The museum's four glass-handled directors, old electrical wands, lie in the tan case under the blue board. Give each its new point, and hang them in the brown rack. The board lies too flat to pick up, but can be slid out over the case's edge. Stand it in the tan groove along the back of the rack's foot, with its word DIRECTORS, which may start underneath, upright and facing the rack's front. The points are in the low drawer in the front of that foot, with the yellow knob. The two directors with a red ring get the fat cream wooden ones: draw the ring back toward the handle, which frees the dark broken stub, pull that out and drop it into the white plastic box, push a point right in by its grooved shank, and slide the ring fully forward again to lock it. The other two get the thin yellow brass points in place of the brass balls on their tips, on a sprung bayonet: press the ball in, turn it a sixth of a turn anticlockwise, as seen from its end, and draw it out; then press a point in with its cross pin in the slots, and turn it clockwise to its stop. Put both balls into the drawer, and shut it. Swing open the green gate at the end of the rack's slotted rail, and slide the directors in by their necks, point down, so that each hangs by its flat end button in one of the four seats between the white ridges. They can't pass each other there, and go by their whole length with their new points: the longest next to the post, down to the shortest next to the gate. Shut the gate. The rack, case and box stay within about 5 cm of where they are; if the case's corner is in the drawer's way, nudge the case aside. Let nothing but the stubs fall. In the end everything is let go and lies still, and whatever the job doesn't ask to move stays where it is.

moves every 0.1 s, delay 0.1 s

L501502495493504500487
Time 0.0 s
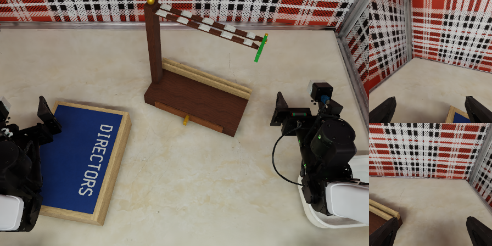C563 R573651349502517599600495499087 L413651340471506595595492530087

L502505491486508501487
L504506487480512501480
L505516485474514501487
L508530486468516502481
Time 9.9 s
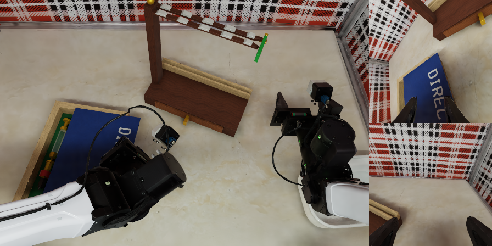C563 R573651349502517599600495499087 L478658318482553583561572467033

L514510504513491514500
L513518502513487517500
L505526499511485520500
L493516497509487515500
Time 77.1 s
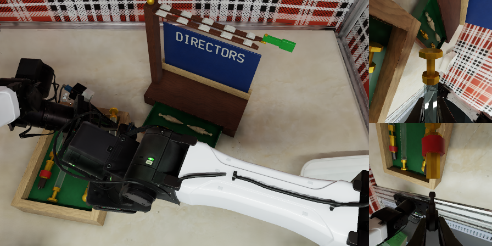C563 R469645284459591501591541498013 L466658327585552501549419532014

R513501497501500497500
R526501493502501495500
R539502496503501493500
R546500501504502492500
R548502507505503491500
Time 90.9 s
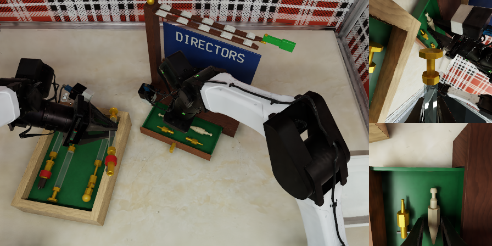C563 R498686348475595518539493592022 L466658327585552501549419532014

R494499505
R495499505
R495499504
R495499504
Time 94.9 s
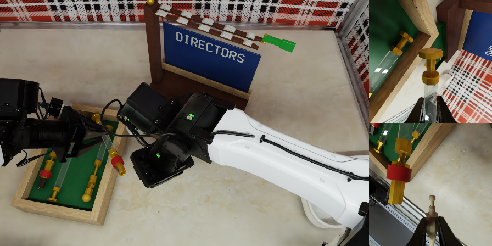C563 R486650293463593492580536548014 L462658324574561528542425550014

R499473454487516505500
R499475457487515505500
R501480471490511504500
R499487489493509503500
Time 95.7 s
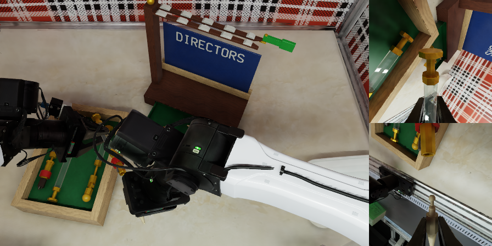C563 R482645281459590486586543527014 L462658324574561528542425550014

R493494513500501503500
R494493510500500504500
R495493509501499504500
R496493508501499504500
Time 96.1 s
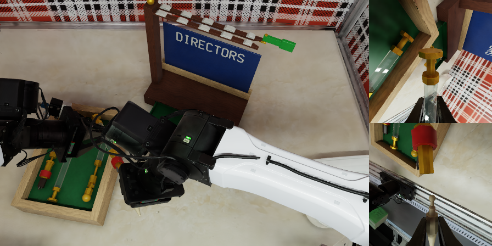C563 R481646284459590486587543524014 L462658324574561528542425550014

R495493509501498504500
R494493509501498504500
R495493508501498504500
R497492506501498503500
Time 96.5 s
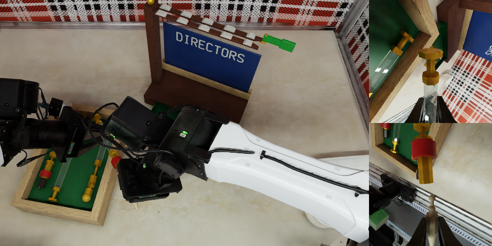C563 R480647286459590486587544524014 L462658324574561528542425550014

R498491503501498503500
R498491503501498503500
R500492502501498503500
R500493501501498503500
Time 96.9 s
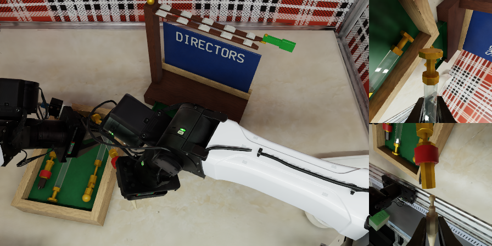C563 R479647287458590486586544524014 L462658324574561528542425550014

R501493501501498502500
R500493500
R500494500
R501496500
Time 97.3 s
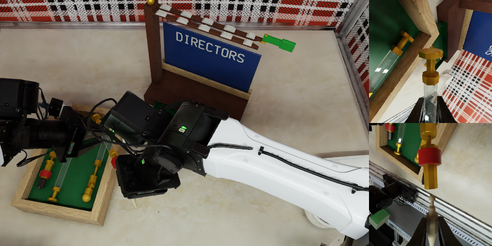C563 R478645287457589486585546526014 L462658324574561528542425550014

R502498499
R502498499
R502498499
R501498499
R501498500
R501498500
R501498500
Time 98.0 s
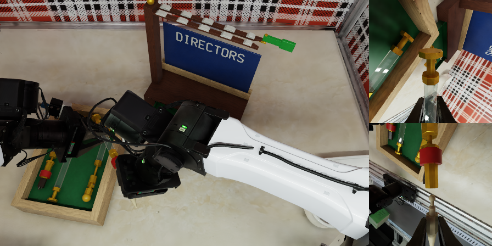C563 R479645287457589485585545526014 L462658324574561528542425550014

hold
hold
hold
hold
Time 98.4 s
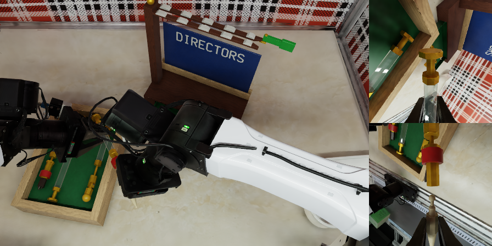C563 R479645287456589486585546526014 L462658324574561528542425550014

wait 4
R499503502500499500500
R498504505500498501500
R497505507500497501500
R496507508500496501500
R494507506500496501500
R493507504500497501500
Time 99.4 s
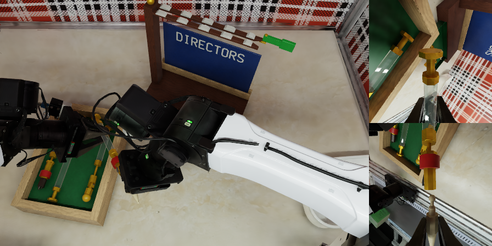C563 R480644289455588486584547528014 L462658324574561528542425550014

R493507502
R493507502
R493507502
R493507502
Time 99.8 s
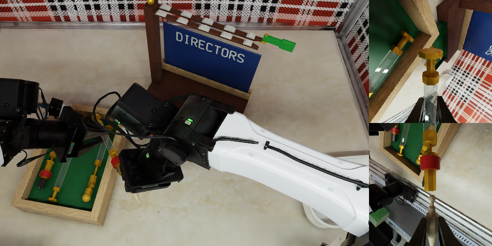C563 R479645289455588485583547529014 L462658324574561528542425550014

R494506502
R495503502
R497500501
R498498502
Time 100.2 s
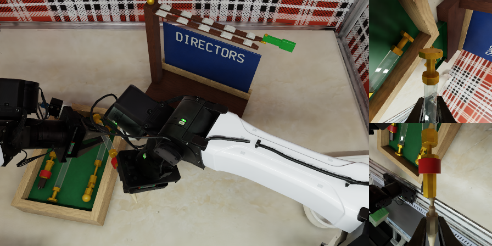C563 R478647289456588483583547529014 L462658324574561528543425550014

R498499502
R498499502
R499500502
hold
hold
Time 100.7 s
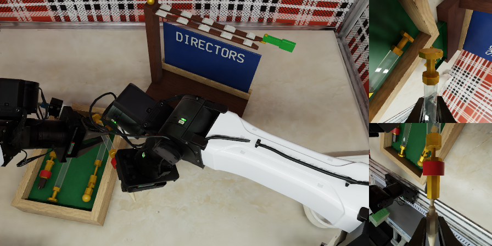C563 R478646290455588484583548529014 L462658324574561528543425550014

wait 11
R500502501
R499502503
R497503507
R495504510
R494504512
R494503511
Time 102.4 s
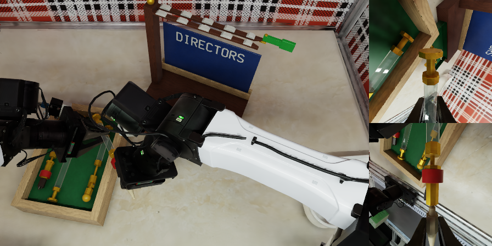C563 R476647293455588485583548530014 L462658324574561528543425550014

R496502508
R495502509
R495502510
R496502509
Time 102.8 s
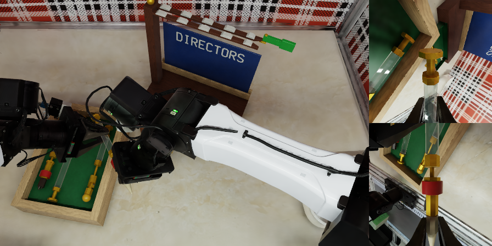C563 R475648294455588485583548529014 L461658324574561528543425550014

R496501507
R495502508
R495502509
R495502509
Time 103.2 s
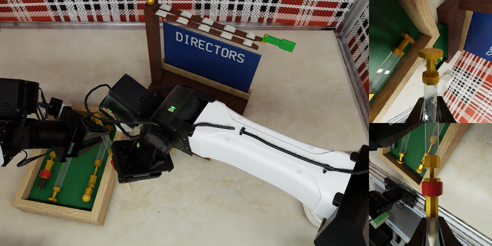C563 R475648295456588483583547529014 L461658324574561529543425550014

R495502509
R495502509
R495502509
R495502508 L502499499
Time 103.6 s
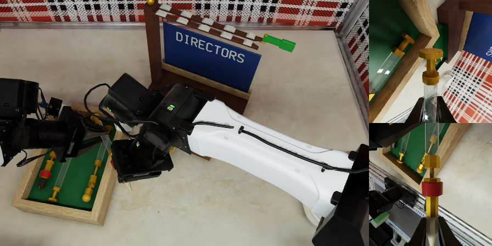C563 R475648295456588482583548529014 L461658324574561529543425550014

R495502508 L502499499
R495502508 L502499499
R495502508 L502499499
R497500504 L502499499
R499499500 L502499499
L502499499
L502499499
R499500501501501501523
R499500501502501501523
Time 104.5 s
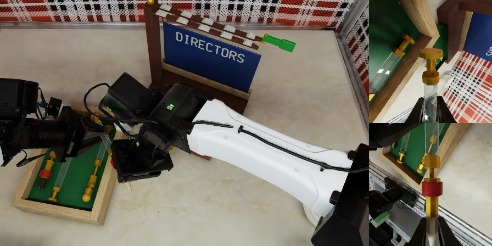C563 R475648295456588482583547529018 L461658324574561528543425550014

R500499500501501500514
R501498498 L493504505502498504490
R502496498 L492505506502498504490
R502496498 L492504505502498504490
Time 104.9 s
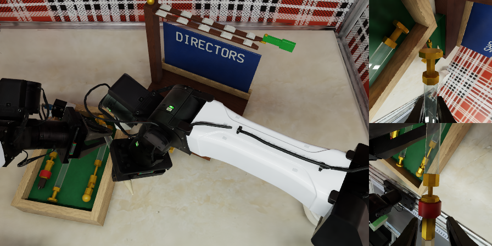C563 R475649296456588485583547530036 L464656322577558525540424551014

R502496498 L494505504502499504490
R502496498 L494504504502499504490
R496500506 L495504504502499503490
R491504515 L496502503
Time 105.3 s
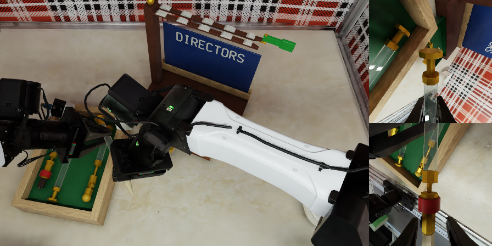C563 R475649296456589484584546529036 L463657323576560527542424550014

R484508522 L498502502
R483516526
R489517518
R495512508
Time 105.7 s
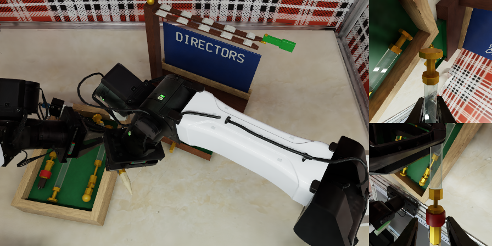C563 R470651303455588486584547528036 L462657323575560527543424549014

R498506501
R498503500
R497503500
R497503500
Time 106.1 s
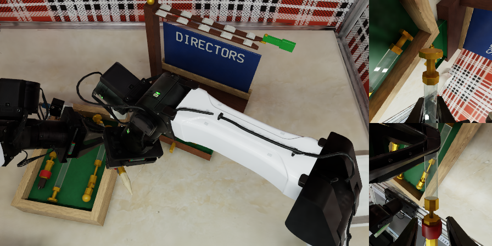C563 R470651303456589486584546528036 L462658323575560527543424550014

R497503500
R499504500
R500504500499500500495
R500502500499500500495
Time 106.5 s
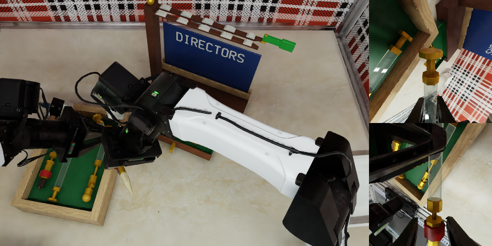C563 R470652303456588484583547529035 L462658324575560528543424549014

R500501501500501500492
R500501501500501500492
R500501500500501500492
R499501500500500500492
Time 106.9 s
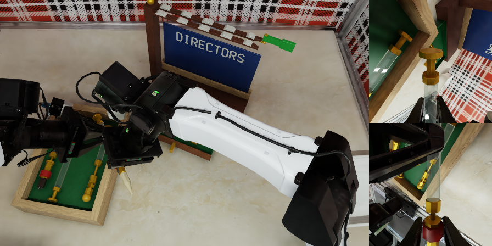C563 R470652303456588484583547529025 L462658324575560528543424549014

R499500500500500500492
R499500500500500500495
R499500500500500500495
R502498494500500500506
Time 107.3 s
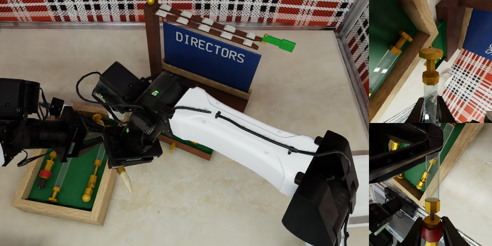C563 R470652303456588484583547529024 L462658324575560528543424549014

R505496488
R509495484
R513491479
R516488474 L501497500
